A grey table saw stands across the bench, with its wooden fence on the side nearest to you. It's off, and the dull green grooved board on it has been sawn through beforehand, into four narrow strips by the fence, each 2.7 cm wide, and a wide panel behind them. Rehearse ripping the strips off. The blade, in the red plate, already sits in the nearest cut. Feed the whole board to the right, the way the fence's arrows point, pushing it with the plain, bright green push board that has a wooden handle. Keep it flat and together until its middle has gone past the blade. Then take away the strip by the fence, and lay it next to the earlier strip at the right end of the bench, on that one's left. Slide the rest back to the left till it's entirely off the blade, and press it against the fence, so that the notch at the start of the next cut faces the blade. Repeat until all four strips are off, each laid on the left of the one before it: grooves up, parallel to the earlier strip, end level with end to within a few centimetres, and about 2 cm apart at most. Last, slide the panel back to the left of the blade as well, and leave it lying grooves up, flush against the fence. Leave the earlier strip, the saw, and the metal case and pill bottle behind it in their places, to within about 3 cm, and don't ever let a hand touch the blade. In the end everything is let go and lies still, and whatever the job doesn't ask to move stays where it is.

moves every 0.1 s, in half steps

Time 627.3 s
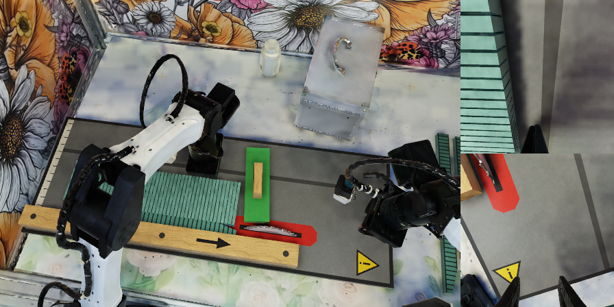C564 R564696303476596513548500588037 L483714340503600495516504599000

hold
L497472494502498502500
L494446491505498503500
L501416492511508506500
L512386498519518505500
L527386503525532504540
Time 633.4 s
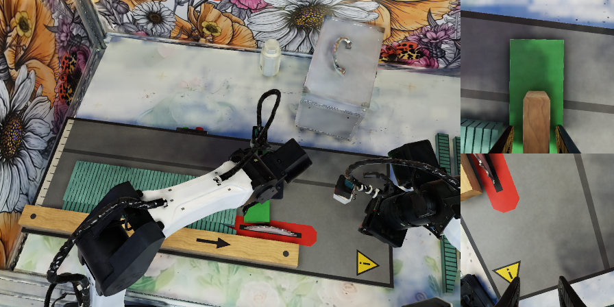C564 R564696303476596513548500588037 L512710333502591542600500495041

L502510500
L502502502500500500460
L502498502500500500460
L502498502500500500481
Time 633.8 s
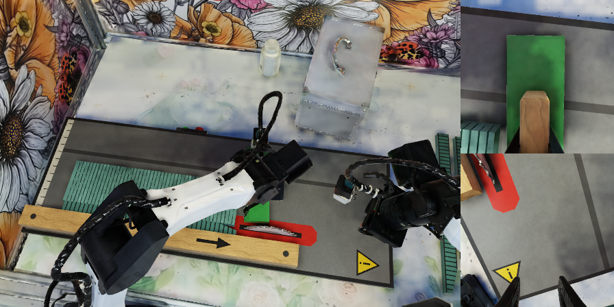C564 R564696303476596513548500588037 L512711332502591541600500494020

L500498502500500500481
L500496502500500500481
L496472499
L491448496498500502490
L488412500
L487380506
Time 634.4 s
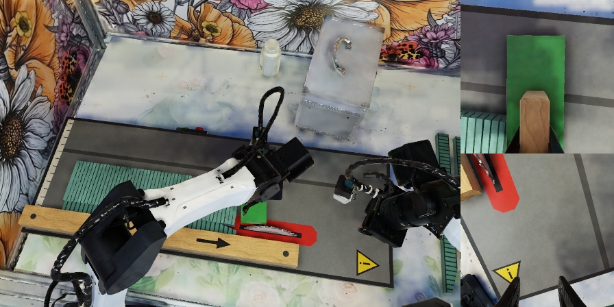C564 R564696303476596513548500588037 L511707331498592538600505494020

L467388510503502493490
L443406510503504491490
L421432512504504491490
L415452515506504491490
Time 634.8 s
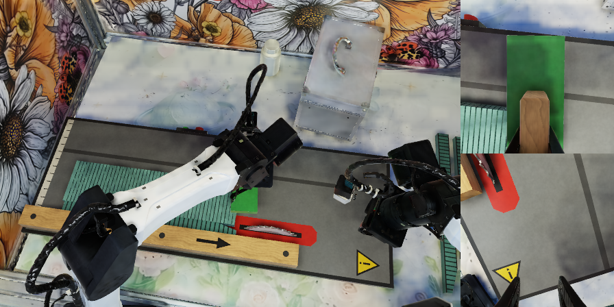C564 R564696303476596513548500588037 L503697334499592539600503495020

L419468511505508493490
L427472513506510491490
L430468517508510490490
L432466518510510488490
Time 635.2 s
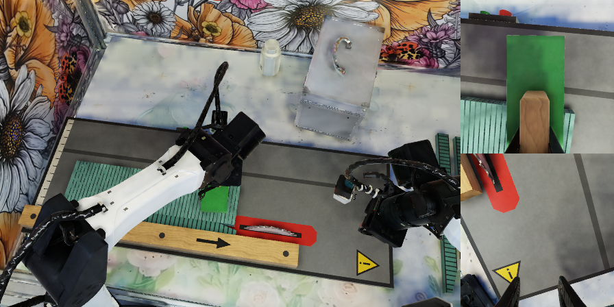C564 R564696303476596513548500588037 L488698335496593536600506494020

L433464520512510488490
L432468518512510490490
L432470518512510490490
L433470520512512490490
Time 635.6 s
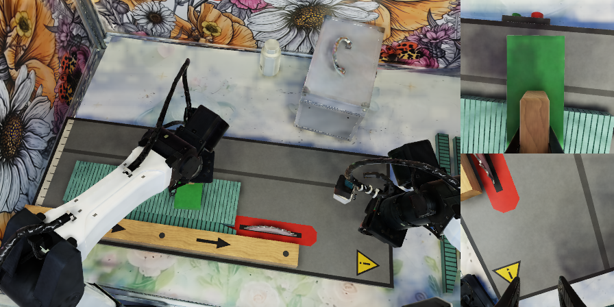C564 R564696303476596513548500588037 L474698336496593536600507493020

L433470520512512490490
L433470522514512489490
L435472522515514491490
L435472522515514491490
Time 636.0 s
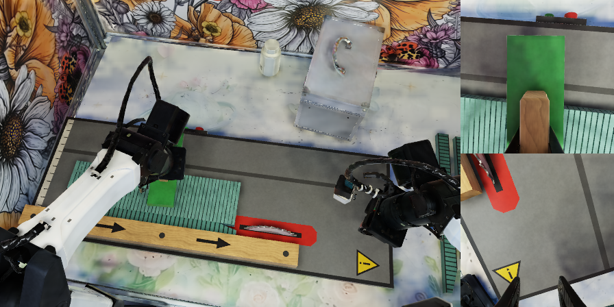C564 R564696303476596513548500588037 L460698338496593535600507493020

L435472524515514491490
L435472524517514491490
L435472524517514493490
L435472524519516493490
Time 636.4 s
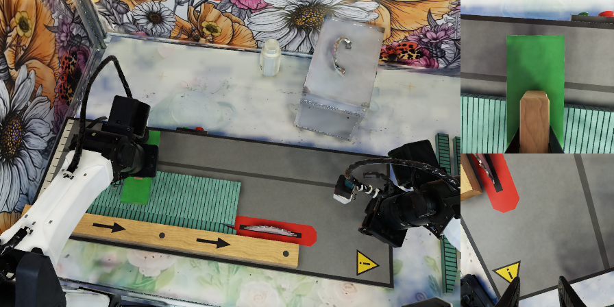C564 R564696303476596513548500588037 L446699340496594535599507492020

L436472526517516495490
L434476528517516495490
L435478532517516495490
L435482534517516495490
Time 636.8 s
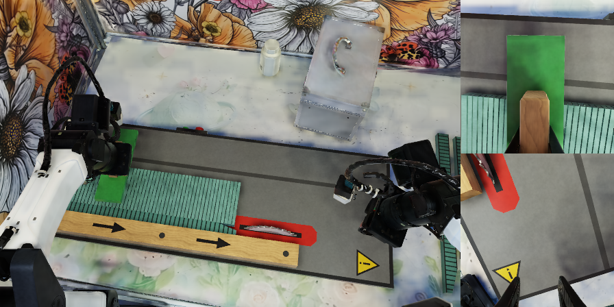C564 R564696303476596513548500588037 L432699341496594535599507491020

L433480536517516495490
L432480541518516497490
L431474543520516496490
L430464549522516498490
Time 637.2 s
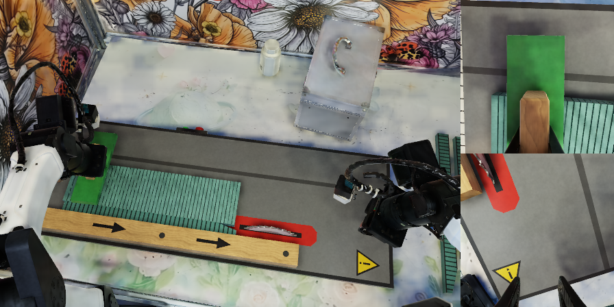C564 R564696303476596513548500588037 L418702341497595532599507490020

L428460552524516498490
L428460550524516498490
L429464545522514500490
L434466542522514500490
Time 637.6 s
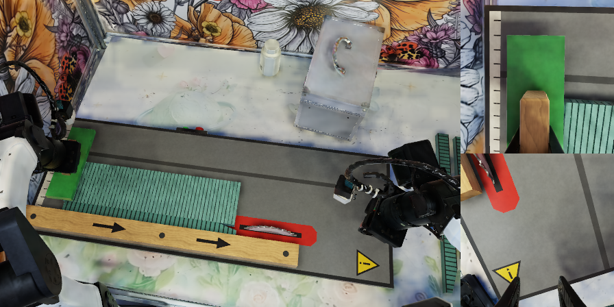C564 R564696303476596513548500588037 L404702344497594533599507488020

L452466539522512500490
L464474539522512500490
L475480539522512500490
L477482541523510502490
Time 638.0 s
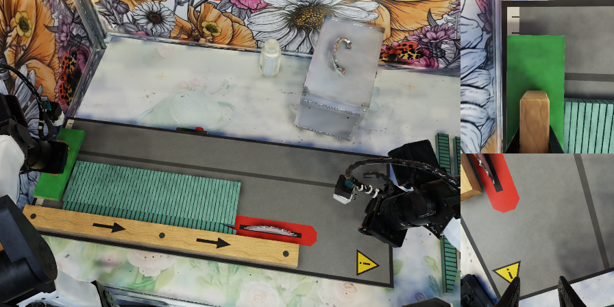C564 R564696303476596513548500588037 L398704344497594533599508486020

L477480541525508502490
L483474540525506502490
L490476534524506500490
L497482531522506498490
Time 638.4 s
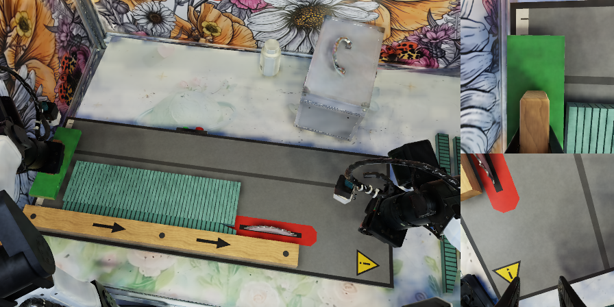C564 R564696303476596513548500588037 L395705346496594535598510486020

L501488526520506496490
L504494522518506497490
L505500517515506495490
L505496517515506495490
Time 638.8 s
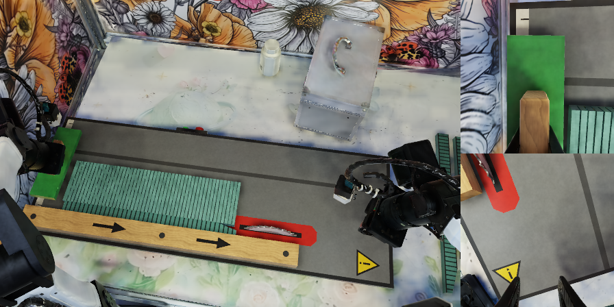C564 R564696303476596513548500588037 L395706346496593535598510485020

L504488522518504497490
L504482522518504497490
L504480522518504497490
L504480522518504497490
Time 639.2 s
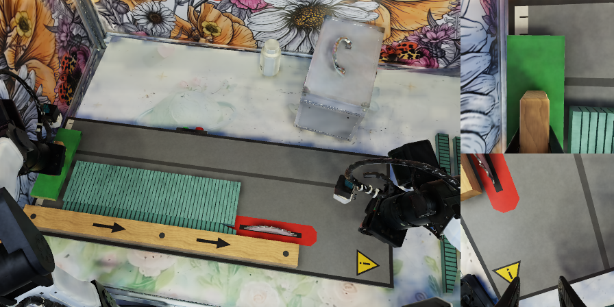C564 R564696303476596513548500588037 L395707346496593536598510485020

L504480522518504497490
L504480520516504497490
L502480514512504498490
L502482510510502498490
